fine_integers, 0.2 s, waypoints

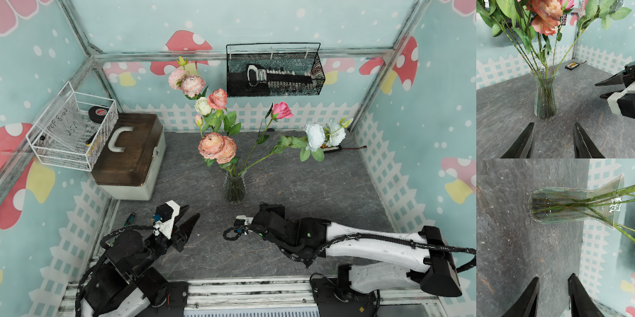R 205 -44 194, 77 22 -60, 61 1 79, 32. L 160 172 276, 76 -63 -12, -64 -77 1, 35. Camera -126 52 889, 61 -2 -79, -2 -100 1
20465,-4392,19381,16257,18310,10394,3190,15955,17239,27566,19473,-6883,17114,3520

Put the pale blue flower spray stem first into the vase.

19822,-3749,20356,19654,17120,13706,3324,15942,17238,27563,19461,-6884,17116,3602
